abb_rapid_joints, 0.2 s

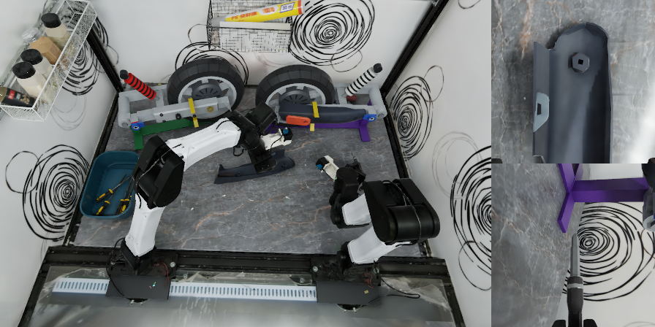R joints 6 92 9 62 36 -73, 323 -369 78, 82 -50 -28, 21 -21 96, 10. L joints -43 123 102 -48 11 25, 342 -64 93, 13 -37 -92, -95 -32 0, 87. Camera -130 -11 886, 49 2 -87, 3 -100 0
T_ROB_R: MoveAbsJ [6.4,91.9,8.7,62.3,35.8,-72.9], vmax, fine, tool0;
T_ROB_R: g_MoveTo 9.7;
T_ROB_L: MoveAbsJ [-43.3,122.8,101.8,-47.8,10.7,25.2], vmax, fine, tool0;
T_ROB_L: g_MoveTo 87.4;

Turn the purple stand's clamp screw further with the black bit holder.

T_ROB_R: MoveAbsJ [2.1,93.7,12.4,75.5,33.3,-81.5], vmax, fine, tool0;
T_ROB_R: g_MoveTo 0.0;
T_ROB_L: g_MoveTo 87.8;
